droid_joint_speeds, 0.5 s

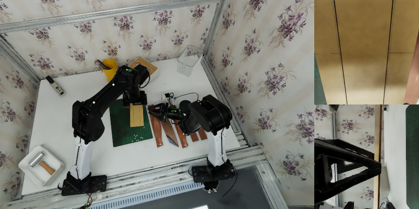R joints 22 119 32 86 -53 91, 313 -29 120, 26 97 -2, -2 -1 -100, 28. L joints -37 130 123 -84 1 -37, 346 44 119, -3 1 -100, 0 -100 -1, 66. Camera -96 -36 877, 50 -3 -86, -9 -100 -1

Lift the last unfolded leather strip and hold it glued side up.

[0.00, 0.00, 0.00, 0.00, 0.00, 0.00, 0.69, 0.00, 0.00, -0.01, 0.01, 0.00, 0.00, 0.30]
